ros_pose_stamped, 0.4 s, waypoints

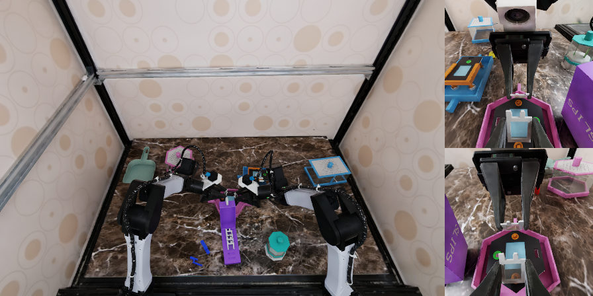R 377 -12 76, 7 92 -39, 100 -9 -2, 25. L 382 49 89, -6 -95 -31, -100 7 0, 25. Camera -109 38 907, 67 2 -74, 2 -100 -1
right_pose: {position: {x: 0.3770, y: -0.0119, z: 0.0758}, orientation: {x: -0.619, y: -0.560, z: -0.400, w: 0.378}}
right_gripper: {position: 0.0249}
left_pose: {position: {x: 0.3816, y: 0.0491, z: 0.0890}, orientation: {x: 0.552, y: -0.591, z: 0.402, w: 0.429}}
left_gripper: {position: 0.0250}

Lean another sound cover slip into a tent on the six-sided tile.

right_pose: {position: {x: 0.3801, y: -0.0071, z: 0.0886}, orientation: {x: -0.603, y: -0.560, z: -0.411, w: 0.393}}
right_gripper: {position: 0.0217}
left_gripper: {position: 0.0209}
